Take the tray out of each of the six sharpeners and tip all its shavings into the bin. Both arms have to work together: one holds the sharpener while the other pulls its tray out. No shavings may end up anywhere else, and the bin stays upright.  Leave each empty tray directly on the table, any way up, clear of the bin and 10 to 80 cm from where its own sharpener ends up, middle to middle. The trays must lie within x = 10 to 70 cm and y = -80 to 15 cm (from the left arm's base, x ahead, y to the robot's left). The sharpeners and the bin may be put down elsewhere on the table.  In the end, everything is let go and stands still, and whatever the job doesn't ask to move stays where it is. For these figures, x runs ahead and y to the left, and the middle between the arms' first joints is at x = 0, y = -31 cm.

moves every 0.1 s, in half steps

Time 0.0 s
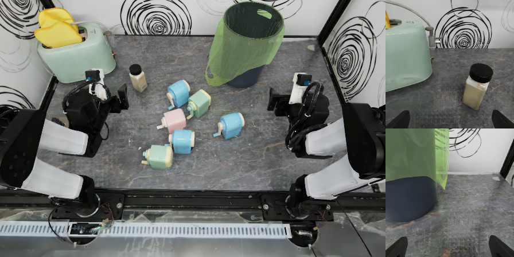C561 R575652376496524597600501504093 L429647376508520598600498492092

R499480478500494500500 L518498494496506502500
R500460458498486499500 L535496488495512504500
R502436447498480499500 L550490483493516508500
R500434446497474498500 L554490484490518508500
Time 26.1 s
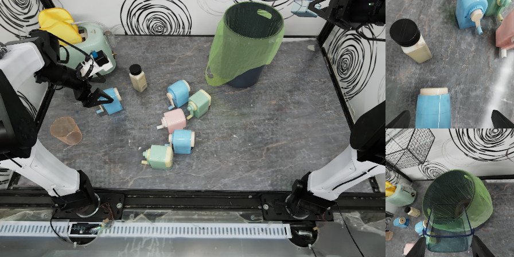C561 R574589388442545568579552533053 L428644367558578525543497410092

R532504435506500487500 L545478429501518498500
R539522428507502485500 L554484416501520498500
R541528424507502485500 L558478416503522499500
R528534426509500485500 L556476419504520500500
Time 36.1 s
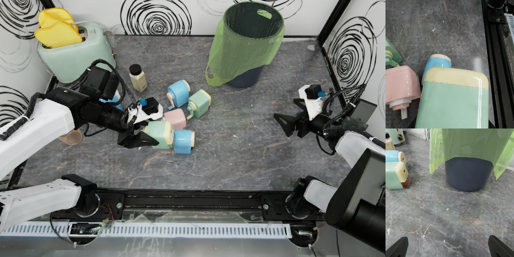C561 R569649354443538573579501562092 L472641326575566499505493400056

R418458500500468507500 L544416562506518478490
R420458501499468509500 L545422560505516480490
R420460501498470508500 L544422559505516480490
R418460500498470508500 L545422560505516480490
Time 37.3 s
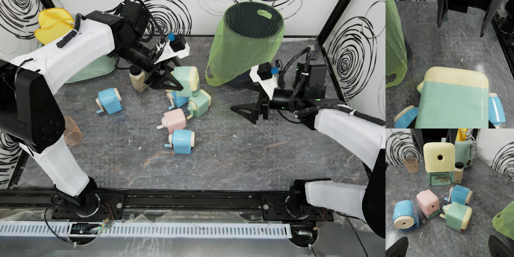C561 R525631353409529529530500595092 L490624361578562490491494401056

R436452513502482504500 L515452495496510484490
R447460510499490502500 L509458485498508485490
R461466514 L510456487499508483490
R471472517 L511456490501508482490
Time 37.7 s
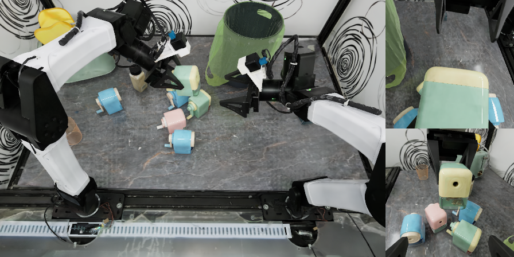C561 R517625352406527521521499598092 L490624361578562488491492401056

R477478519 L511456490501508482490
R480480521498506499500 L510460492502508485490
R485482521498506499500 L509468494500506488490
R487484522498506499500 L506480494500504493490
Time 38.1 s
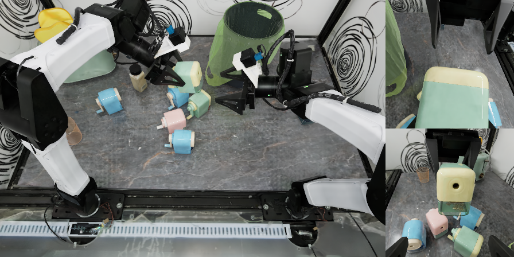C561 R514622353406527520521500598092 L491619360581557486487494401056

R486484519499506497500 L502492497
R486482519499506497500
R486484519499506497500
R491490518498508499500
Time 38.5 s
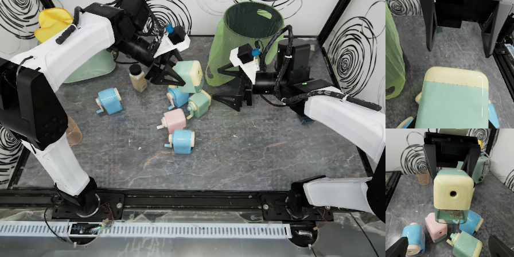C561 R511620353406526520520499598092 L492618359582556485486493401056

R495496516497508498500
R498498515497506498500
R498498515499506497500
R498498515499506497500
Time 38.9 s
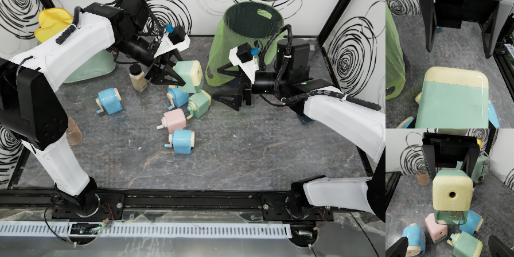C561 R511620354406527520521500598092 L492618359582556485486493401056

R498498515499506497500
R497498512
R500498507
R501500503
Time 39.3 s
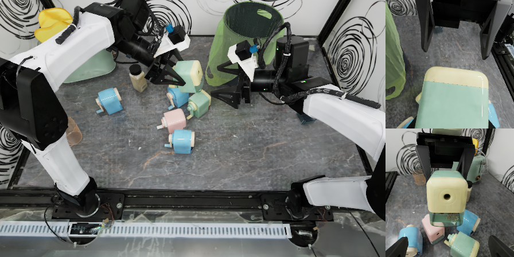C561 R511619355406527522523500597092 L492618359582556485486493401056

hold
hold
hold
hold
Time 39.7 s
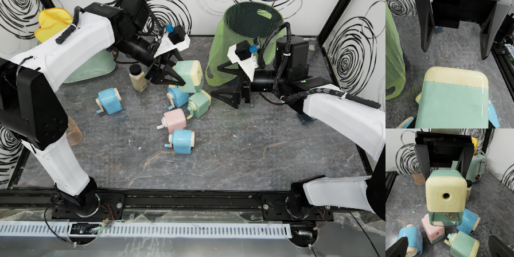C561 R511619355407528523524500597092 L492618359582556485486493401056

hold
R483508501499500502495
R470514503497498501495
R464518506498500503494
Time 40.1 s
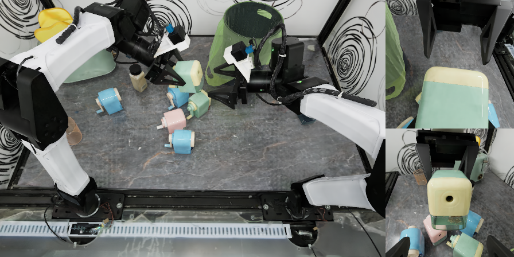C561 R508621355406529521522503597087 L492618359582556485486493401056

R477512507501502503494
R482506510503504502494
R483506508503502502494
R481512507502502501494
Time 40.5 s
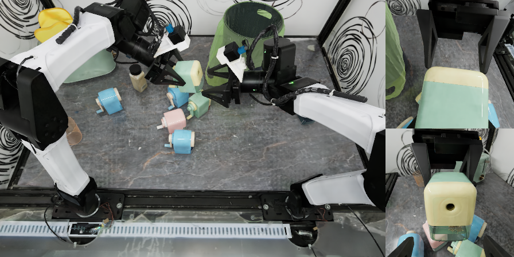C561 R504622356406528521522503597078 L492618359582556485486493401056

R482512506502502501494
R484506507503502502494
R484506507503502502494
R484506507503502502495
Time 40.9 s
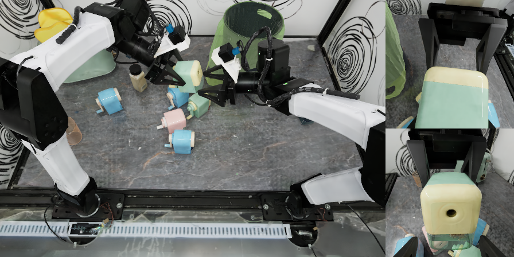C561 R502623356406528521523504597071 L492618359582556485486493401056

R490506505
R495502504
R500500504
hold
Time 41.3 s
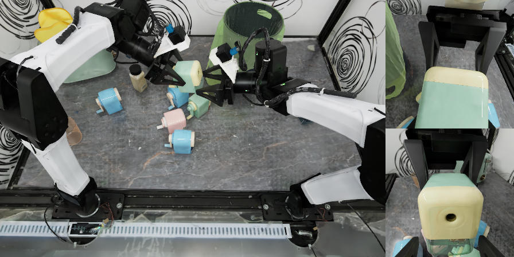C561 R501623357406528521523503597069 L492618359581556485486493401056

hold
hold
R500506500
R501508498
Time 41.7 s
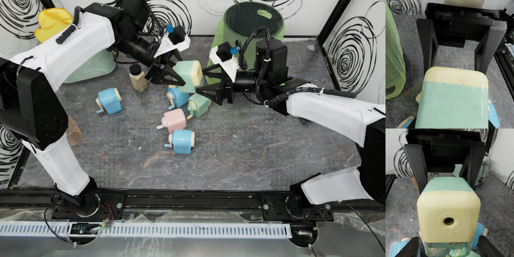C561 R500622357406526522523502597069 L492618359581556485486493401056

R502510497
R502510497
R501506498
hold
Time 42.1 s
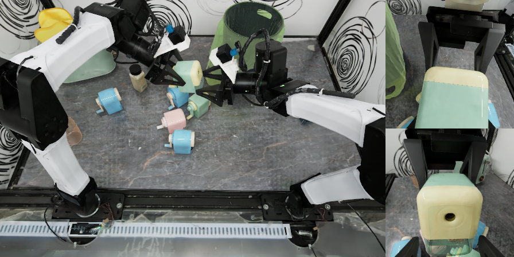C561 R501623357406527522523502597069 L492618359581556485486493401056

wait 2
R500500500500500500495
R500500500500500500495
R500500500500500500494
R500500500500500500494
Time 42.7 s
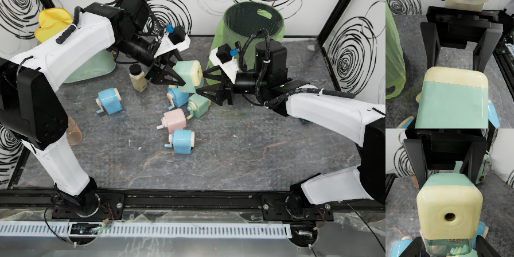C561 R501623357406527522523502597061 L492618359581556485486493401056

R500500500500500500494
R500500500500500500494
R500500500500500500494
R500500500500500500494
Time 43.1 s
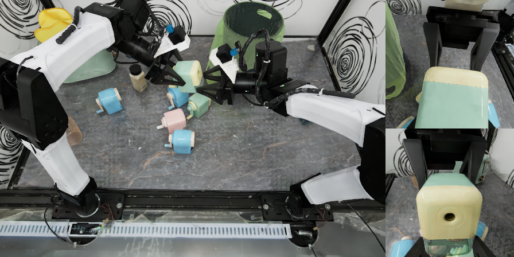C561 R501623357406527522524502597054 L492618359581556485486493401056

R501500498500500500494
R500500500500500500495
R500500500500500500495
R500500500500500500507
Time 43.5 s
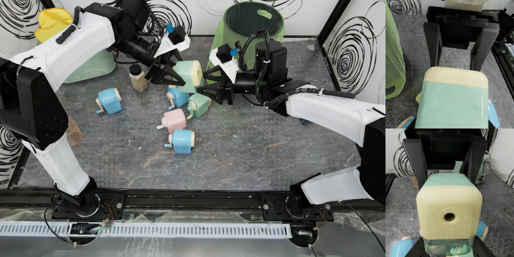C561 R501623357406527522524502597054 L492618359581556485486493401056

hold
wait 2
R506494494499500497500
R515490490499502497500
R527484486500504496500
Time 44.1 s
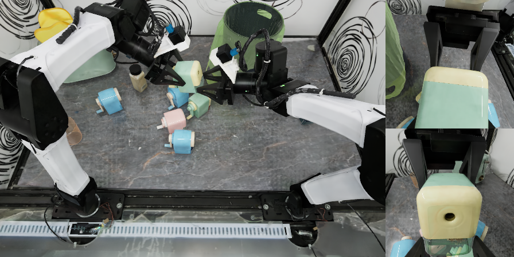C561 R501624357406527522524502597054 L492619359581556485486493401056

R537480481499504495500
R546478479
R552480480 L495504504
R554484481 L495508504
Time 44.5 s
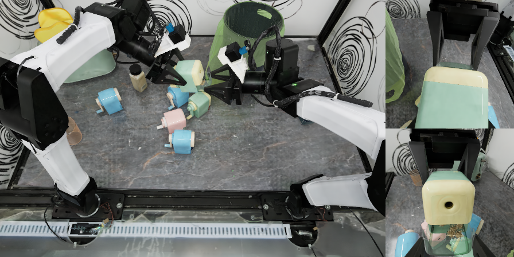C561 R507621355408529525526502596054 L492618359582554484485494401056

R555486479 L493508503
R557484479 L495508501
R559484475 L494506499
R568474480 L498504496
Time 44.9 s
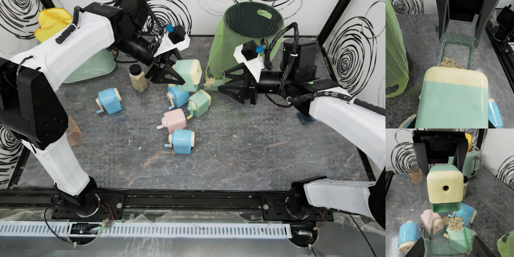C561 R517619355409530527529503596054 L491619361581557487488495401056

R571462482499496502500 L503498490
R560444506493502503500 L496502484495500497490
R542424523492506505500 L489506479497498498490
R528420535489508507500 L480510476497496498490
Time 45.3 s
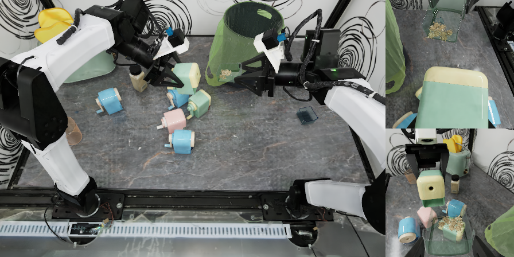C561 R526612359410530531534505594054 L490622359580558485488491401056

R518448525488506504500 L483496482
R521456531482510506500 L475490483507492497490
R522452537480514506500 L469494481508490498490
R530434555480518506500 L460504473504488500490
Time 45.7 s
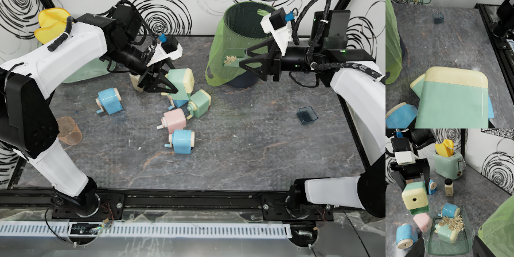C561 R529607364411531534538511592054 L486623356580558488492490401056

R522446541485514505500 L470498484505492499490
R525454543484516504500 L464504483506490501490
R528460547481520505500 L455512477506486501490
R527464544484518504500 L461512476504488500490
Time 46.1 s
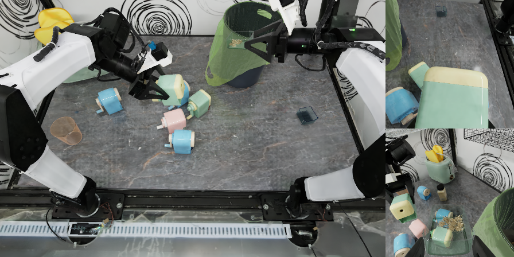C561 R533599374414531539546519587054 L478626352579560493499490401056

R530464551484518504500 L454510475506486501490
R531466554481520505500 L452512475508486502490
R537466569481522505500 L438524467504482505490
R540472573479524504500 L434526462504480505490
